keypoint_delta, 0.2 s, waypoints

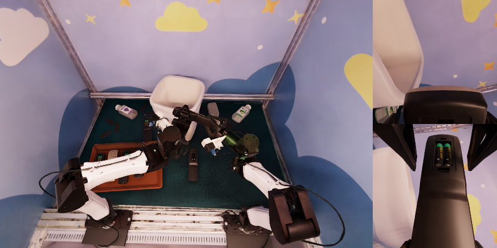R 88 571 453, -74 -24 63, 25 -97 -7, 48. L -18 539 470, 21 -1 98, 26 -96 -7, 70. Camera 895, -1 79 61, 100 1 0

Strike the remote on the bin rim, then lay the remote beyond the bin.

R500498499512456498490542504 L500499500504500501498508499
